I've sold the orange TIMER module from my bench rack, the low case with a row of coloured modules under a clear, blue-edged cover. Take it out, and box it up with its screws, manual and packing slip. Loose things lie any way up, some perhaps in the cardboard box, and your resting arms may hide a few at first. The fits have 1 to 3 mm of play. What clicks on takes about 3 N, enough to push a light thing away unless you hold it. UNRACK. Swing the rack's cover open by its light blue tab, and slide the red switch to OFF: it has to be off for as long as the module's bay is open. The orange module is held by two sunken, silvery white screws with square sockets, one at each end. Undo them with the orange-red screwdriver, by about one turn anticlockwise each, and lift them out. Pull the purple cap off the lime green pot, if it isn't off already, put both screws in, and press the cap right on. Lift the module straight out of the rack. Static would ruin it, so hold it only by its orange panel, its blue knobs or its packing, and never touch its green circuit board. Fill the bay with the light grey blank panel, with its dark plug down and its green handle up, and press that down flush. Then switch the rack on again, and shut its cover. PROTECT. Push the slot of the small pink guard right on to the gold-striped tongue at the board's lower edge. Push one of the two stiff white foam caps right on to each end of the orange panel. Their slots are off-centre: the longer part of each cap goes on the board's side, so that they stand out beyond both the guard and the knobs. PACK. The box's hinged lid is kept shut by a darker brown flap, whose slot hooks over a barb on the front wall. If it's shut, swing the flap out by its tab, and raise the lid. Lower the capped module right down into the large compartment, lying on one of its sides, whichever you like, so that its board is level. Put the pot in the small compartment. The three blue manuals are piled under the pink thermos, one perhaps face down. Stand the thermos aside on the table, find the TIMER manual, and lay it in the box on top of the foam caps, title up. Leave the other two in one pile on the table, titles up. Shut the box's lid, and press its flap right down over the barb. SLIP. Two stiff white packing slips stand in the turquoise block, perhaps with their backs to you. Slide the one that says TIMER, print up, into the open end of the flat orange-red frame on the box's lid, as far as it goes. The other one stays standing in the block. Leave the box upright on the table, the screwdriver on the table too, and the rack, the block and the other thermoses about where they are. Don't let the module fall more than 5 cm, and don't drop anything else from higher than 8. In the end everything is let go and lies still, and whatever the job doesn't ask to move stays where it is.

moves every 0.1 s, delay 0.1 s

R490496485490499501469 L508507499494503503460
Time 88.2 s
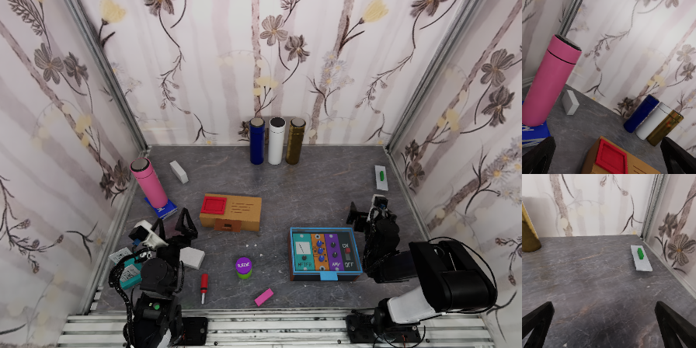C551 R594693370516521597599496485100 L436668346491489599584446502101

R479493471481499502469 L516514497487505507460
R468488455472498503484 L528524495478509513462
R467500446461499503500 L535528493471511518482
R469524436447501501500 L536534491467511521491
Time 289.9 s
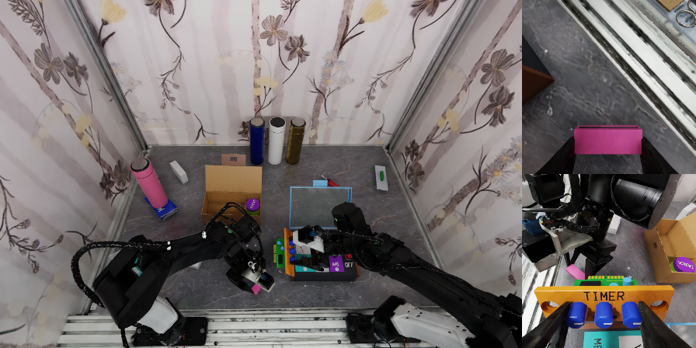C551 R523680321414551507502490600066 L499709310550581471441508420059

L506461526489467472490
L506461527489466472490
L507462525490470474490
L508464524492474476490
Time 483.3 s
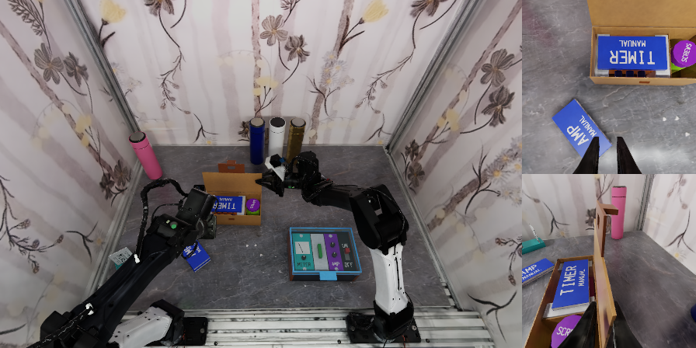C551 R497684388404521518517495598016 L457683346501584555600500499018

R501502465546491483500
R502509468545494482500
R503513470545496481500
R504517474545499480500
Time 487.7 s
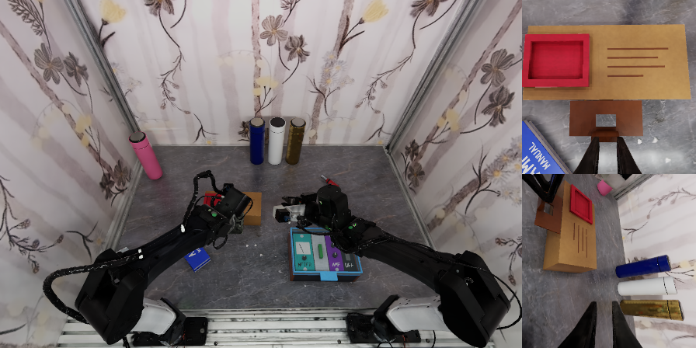C551 R521674360436543563512424564016 L476694355502585553600500497018

R551511483465538503500 L499498503
R551504484467538504500 L499499502
R552500483468538504500
R554500482468539504500
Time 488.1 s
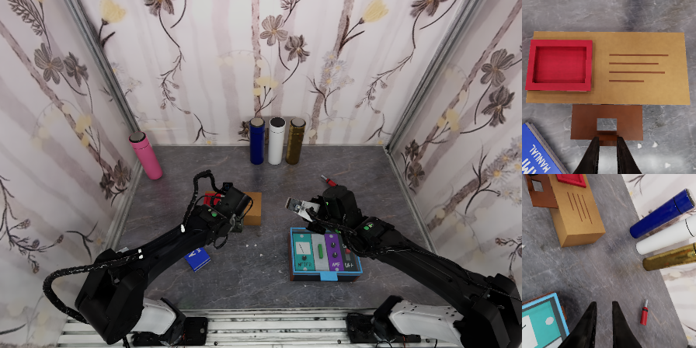C551 R534675355456562565538447576016 L476693356501584555600500498018

R554501480468539504500
R553502477467538504500
R553502475467537504500 L499501498
R552501474467537503500 L499501499
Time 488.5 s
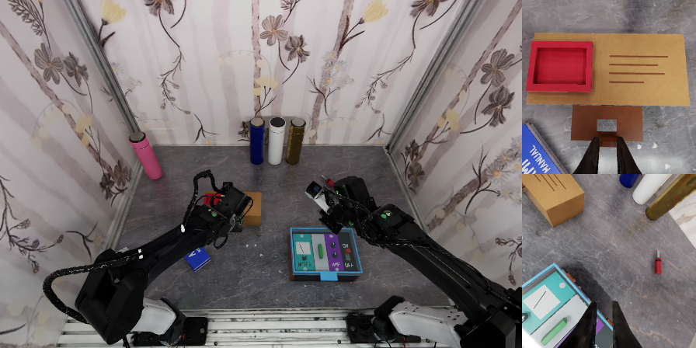C551 R549672352475578558568471568016 L476693356501583555600500498018

R550503472467536503500 L499501499
R547505470466535504500 L499501498
R539506471469530504500 L500501498
R531504473473525504500 L500501498
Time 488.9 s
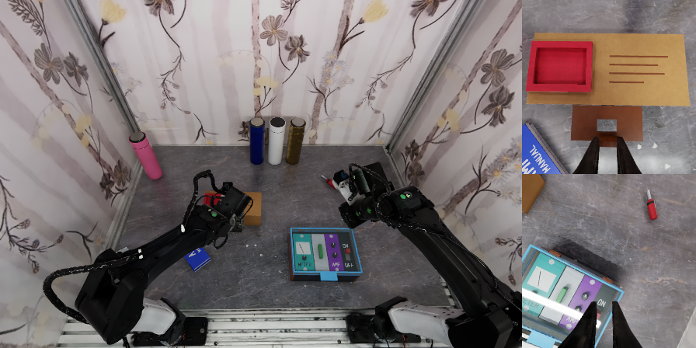C551 R568670347491592539592492539016 L476693356501583555600500498018

R516504478480515502500 L499501499
R506503484487508501500 L499501499
R500502489492503501500
R499501493495501501500
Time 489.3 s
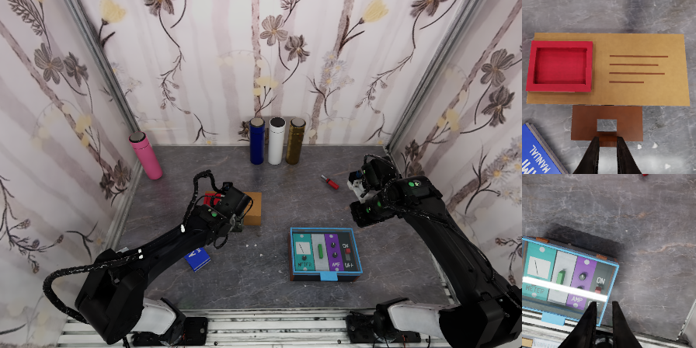C551 R572671343494596527596498528016 L476693356501583555600500498018

R498500496496500500500
R498500497497500500500
R499500498
hold
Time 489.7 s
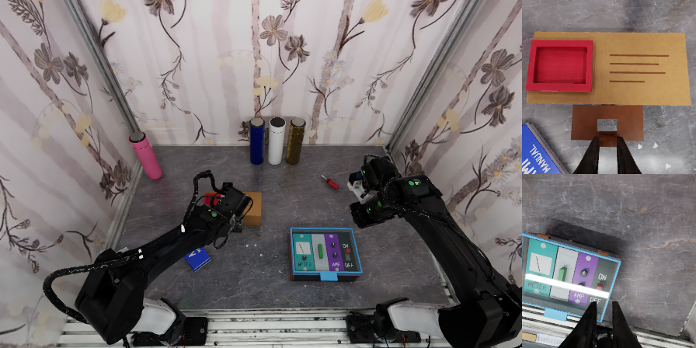C551 R572671342494597525596499527016 L475693356501584555600500498018

hold
hold
hold
hold
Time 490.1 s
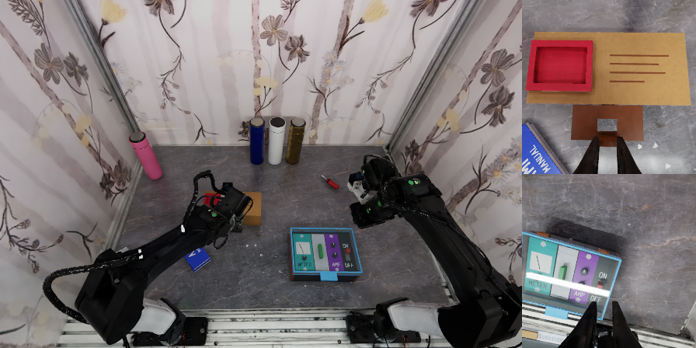C551 R572671342494597523596500527016 L475693356501583555600500498018

L500505500
L500509501
L501517503
L503521507
L504525510
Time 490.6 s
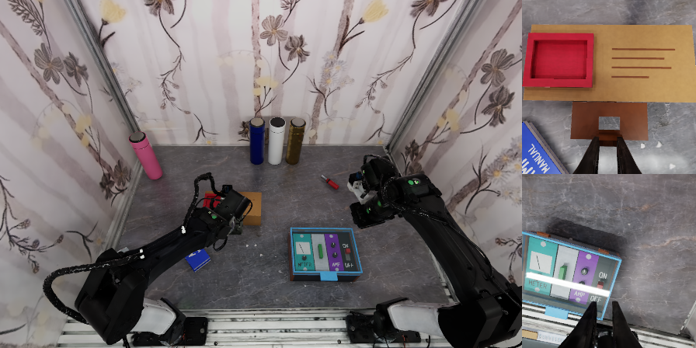C551 R572671342494597523596500527016 L475697355501584554600500498018

L504527512
L503527513
L503525513
L503518510
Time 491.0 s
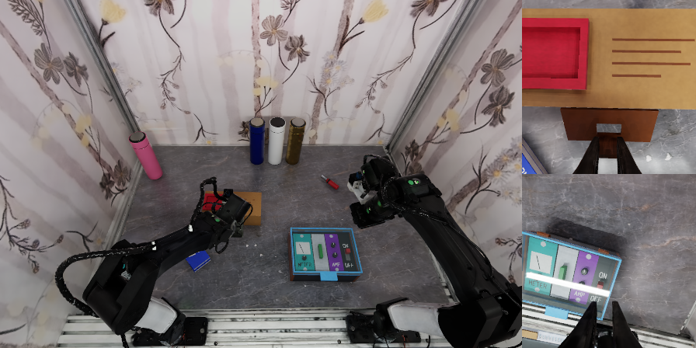C551 R572671342494597523596500527016 L475704357500584554600501499018

L503516509
L503515509
L502514508
L502514507
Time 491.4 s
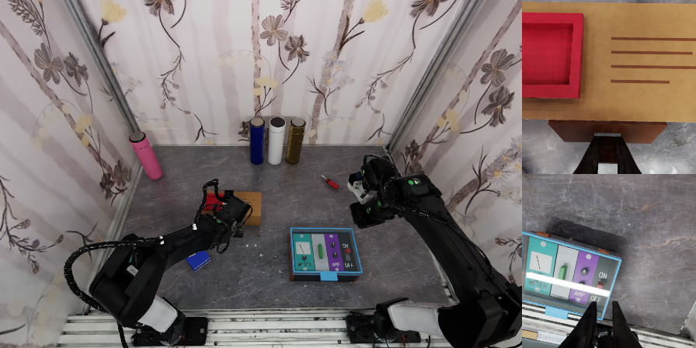C551 R572671342494597523596500527016 L475708359501583556600500499018

L502513506
L501512505
L501511507
L500509508
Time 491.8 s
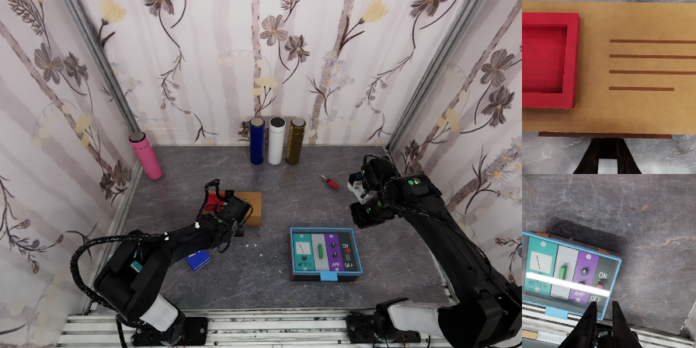C551 R572671342494597523596500527016 L476709361501583556600499499018

L500508508
L501507508
L501506506
L501505505
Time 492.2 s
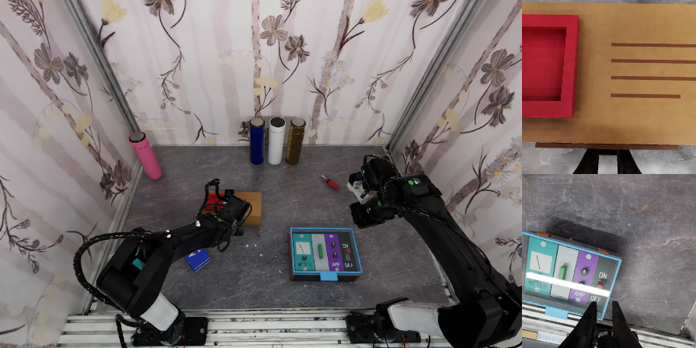C551 R572671342494597523596500527016 L475710362501583556600499499018

L502505504
L502505504
L502505504
L501504503
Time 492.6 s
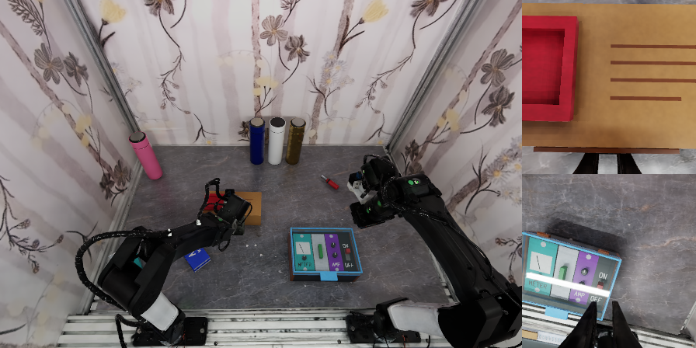C551 R572671342494597524596500527016 L476710362501583556600500498018

L500504502
L500504500
L500504500
L500504499
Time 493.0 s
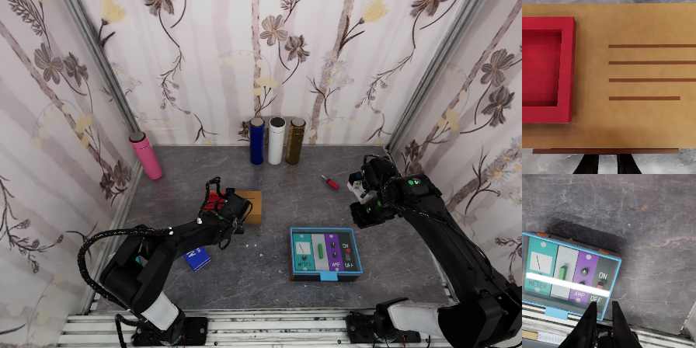C551 R572671342494597524596500527016 L476710363501583556600500498018

L500504499
R488501508497506505500 L500501499
R476502517494512510500 L500498499499499500500
R459504528490519516500 L500492494
R448506532488525521500 L500485489499498500500
R442505534487529524500 L500478478
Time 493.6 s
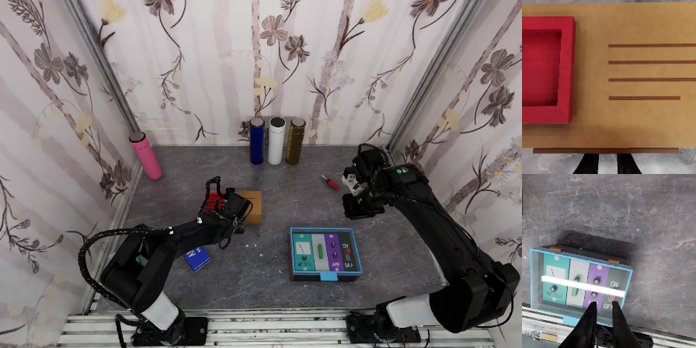C551 R562672350486597517598512513016 L476710363501584554600500498018

R441503535486532526500 L499470469
R440501536486533527500 L488468466500488496507
R439502536485533528500 L472473466498478495507
R438502535484532528500 L454483466495466493500
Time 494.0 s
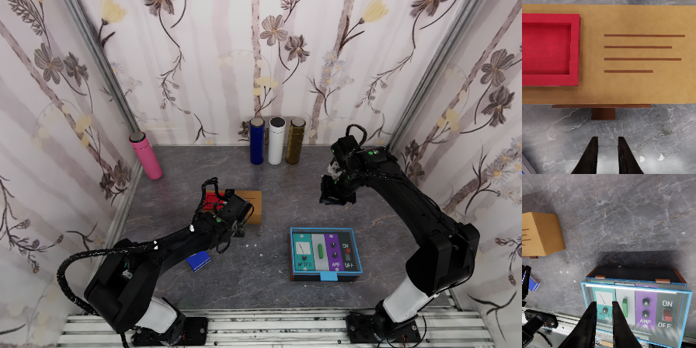C551 R547674362470594513594532485016 L476702356503584554600497500022

R437501536484532528500 L443488465493459492500
R437500538484532528500 L437490465492455491500
R437499539484532528500 L437489465491453490500
R443499536486529525500 L440490463491454489500
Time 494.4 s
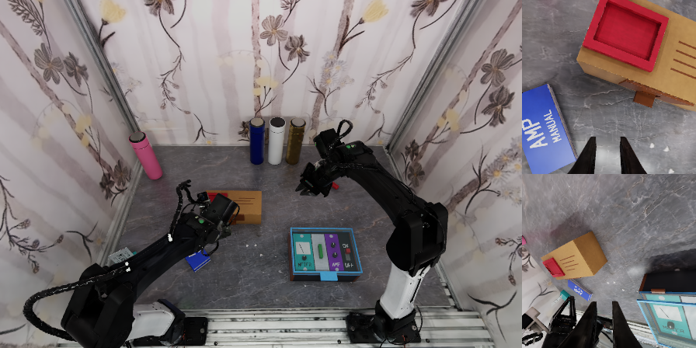C551 R530676373451586512573548452016 L461697348492587548592488537023

R450498533487526523500 L443489462491454488500
R466496522492518516500 L447486463492455487500
R480494514495511510500 L449484464492456487500
R490494507498505506500 L451483464493457486500
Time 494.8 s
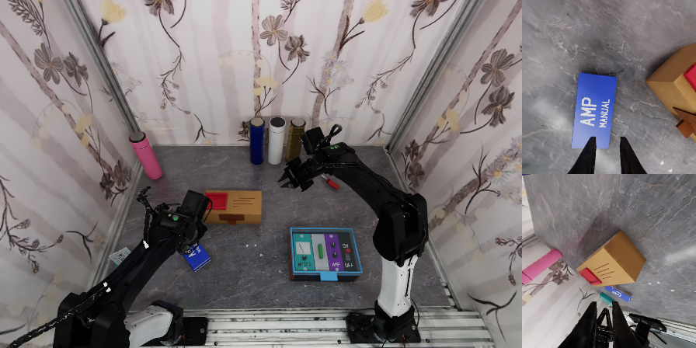C551 R516677382438577516549553431016 L440693339482593533558483580023

R494496504499502504500 L453484464492458486500
R496500502 L455484463492459486500
R497502501 L458484464492460486500
R497502501 L459485464492460486500
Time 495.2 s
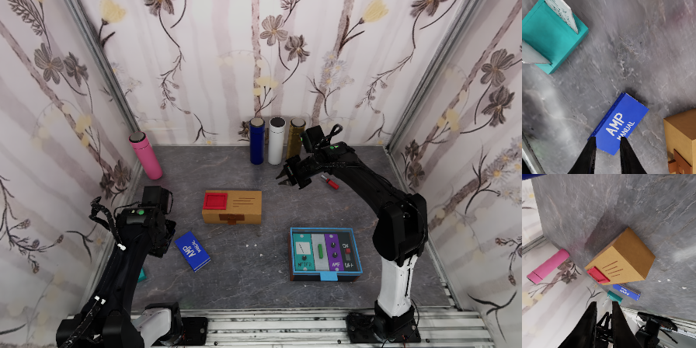C551 R515675383436575517546554430016 L422688330483597519512483598023

R498503501 L461487464491461485500
R499502500 L462487465491461485500
L463486466491461485500
L473493472493469487500
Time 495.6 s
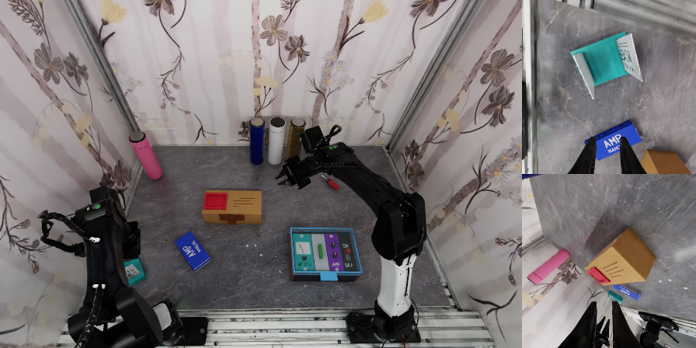C551 R515676383436575516545554429016 L404684322491599506466491594023

L483501476494475489500
L498509483496486492500
L504510490497493495500
L507507494498497498500
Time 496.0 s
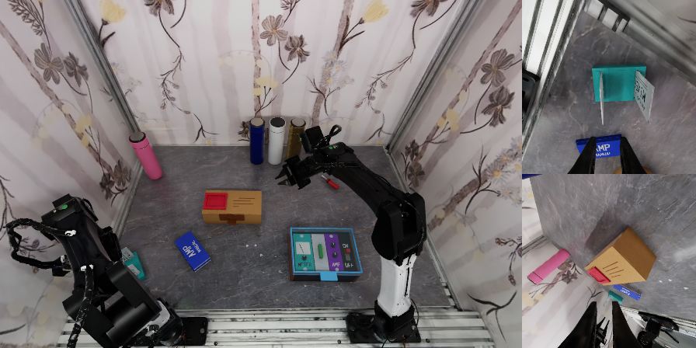C551 R515676383436575516545554429016 L398686317498600502448497586024

L507506494498497498500
L506503494498498499500
L506502494
L506502494498498499500
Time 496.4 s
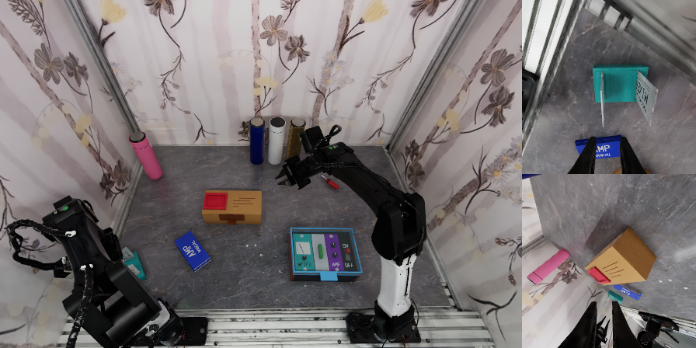C551 R515676383436575516545554429016 L398687317499600502448498585024

L506502494498498499500
L505500495
L504499496
L503498496
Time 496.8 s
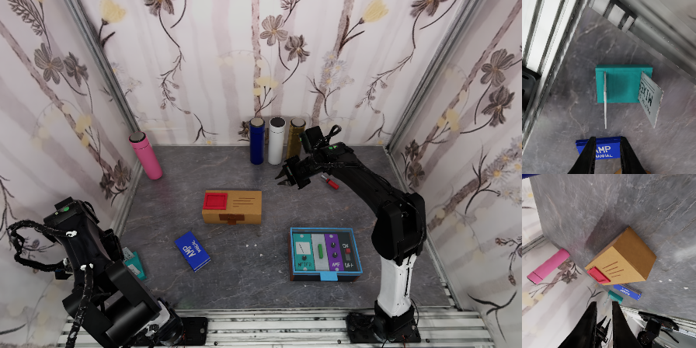C551 R515676383436575516545554429016 L399688316500600501446499584024

L502498496
L501499497
hold
hold
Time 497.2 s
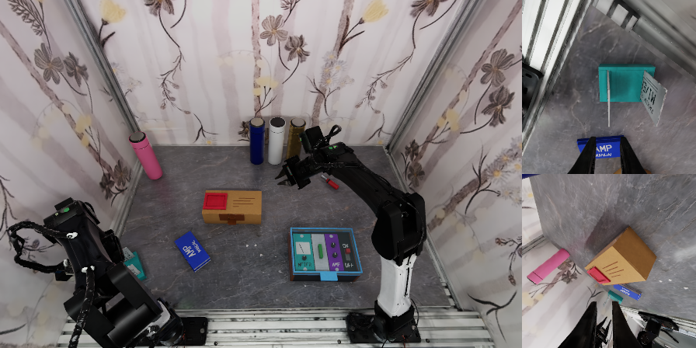C551 R515676383436575516545554429016 L400687316500600501446499584024

hold
L498504499
L496508499499500500500
L495516499
L493520501500500501500
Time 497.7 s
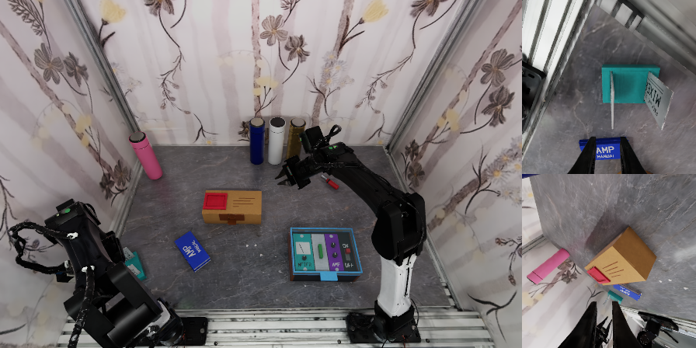C551 R515676383436575516546554429016 L400689315501600499446501584024

L492518502
L492516504
L492514505
L493515504
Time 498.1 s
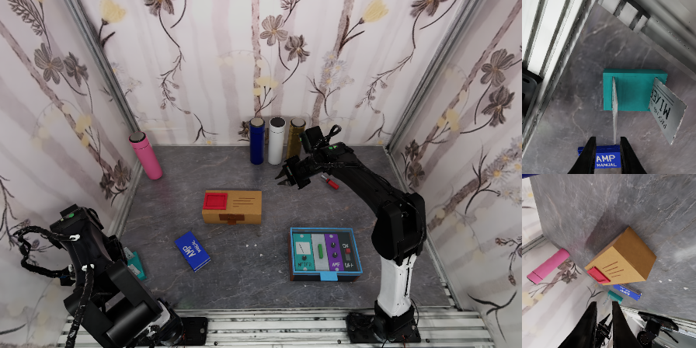C551 R515676383436575516546554429016 L400694314501600499445502584024

L493513504
L493511504
L494511504
L494511503
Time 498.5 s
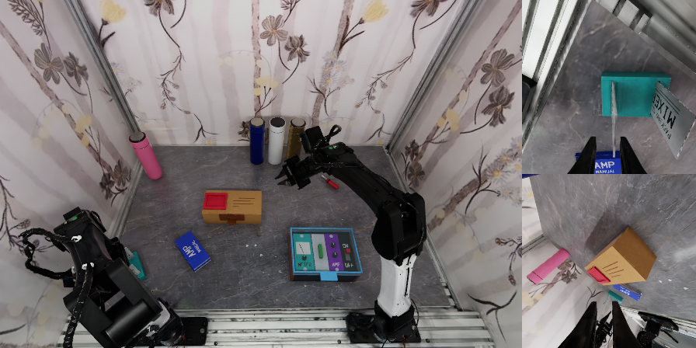C551 R515676383436575516546554429016 L400697314500600499445501584024

L495512503
L495509503
L495506503
L495504503
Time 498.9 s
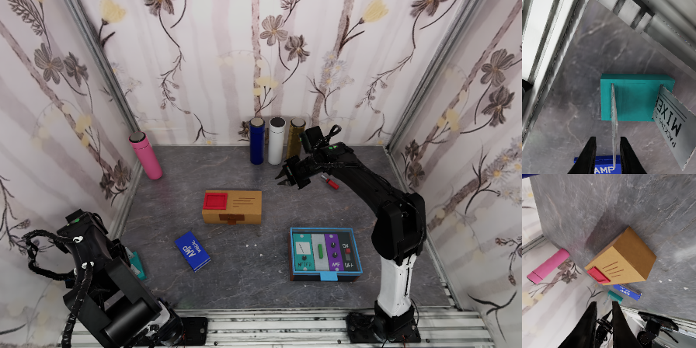C551 R515676383436575516546554429016 L400699314500600499445501584024

L495504503
L496503502
L498502501
hold
